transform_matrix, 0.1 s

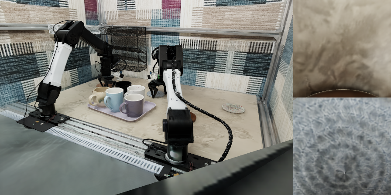R 471 -44 14, 7 15 -99, 91 -42 0, 93. L 391 283 21, -3 1 -100, -47 -88 0, 93. Camera -446 -425 395, 82 42 -38, 46 -89 0
right matrix: 0.419 0.906 0.069 0.471 0.894 -0.424 0.146 -0.044 0.162 0.000 -0.987 0.014; gripper: 0.093
left matrix: 0.884 -0.467 -0.029 0.391 -0.467 -0.884 0.010 0.283 -0.031 0.005 -1.000 0.021; gripper: 0.093

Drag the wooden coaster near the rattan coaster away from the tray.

right matrix: 0.424 0.903 0.075 0.470 0.888 -0.430 0.164 -0.036 0.180 -0.003 -0.984 0.013
left matrix: 0.884 -0.467 -0.028 0.391 -0.467 -0.884 0.010 0.283 -0.030 0.005 -1.000 0.021
